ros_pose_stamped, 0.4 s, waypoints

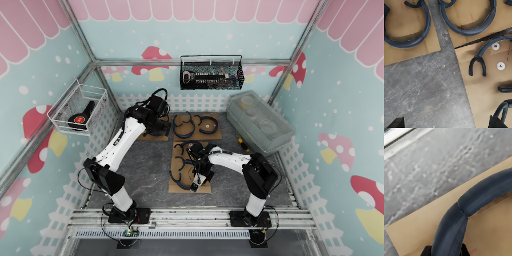R 160 -50 60, -27 16 -95, 48 88 1, 20. L 355 159 268, 44 -6 -90, -25 -97 -6, 70. Camera -151 -6 914, 63 1 -78, 2 -100 1
right_pose: {position: {x: 0.1595, y: -0.0498, z: 0.0596}, orientation: {x: -0.242, y: -0.957, z: -0.045, w: 0.155}}
right_gripper: {position: 0.0198}
left_pose: {position: {x: 0.3553, y: 0.1595, z: 0.2677}, orientation: {x: -0.965, y: 0.127, z: -0.229, w: 0.000}}
left_gripper: {position: 0.0703}

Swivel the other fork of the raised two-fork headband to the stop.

right_pose: {position: {x: 0.1549, y: -0.0507, z: 0.0399}, orientation: {x: -0.231, y: -0.957, z: -0.048, w: 0.171}}
right_gripper: {position: 0.0000}
left_pose: {position: {x: 0.3550, y: 0.1596, z: 0.2676}, orientation: {x: -0.965, y: 0.128, z: -0.228, w: 0.001}}
